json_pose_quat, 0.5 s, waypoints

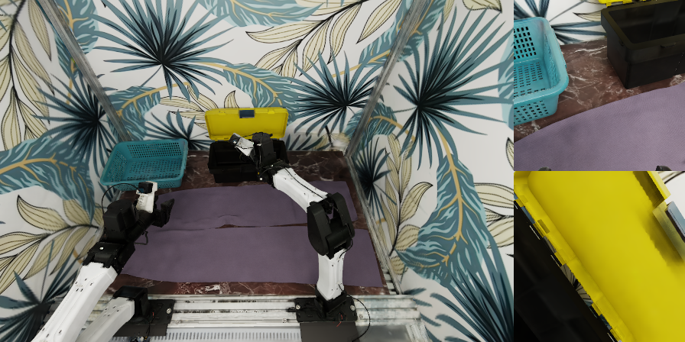R 541 -52 259, 90 30 -32, 43 -54 72, 70. L 299 243 222, 89 -25 -38, -27 -96 0, 58. Camera -120 -61 891, 63 -2 -77, -1 -100 1
{"right": {"position": [0.541, -0.052, 0.259], "rotation": [0.156, 0.675, 0.451, 0.563], "gripper": 0.070}, "left": {"position": [0.299, 0.243, 0.222], "rotation": [0.077, 0.824, -0.112, 0.550], "gripper": 0.058}}

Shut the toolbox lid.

{"right": {"position": [0.568, -0.043, 0.309], "rotation": [0.442, 0.441, 0.562, 0.542], "gripper": 0.080}, "left": {"position": [0.297, 0.245, 0.209], "rotation": [0.070, 0.835, -0.115, 0.533]}}
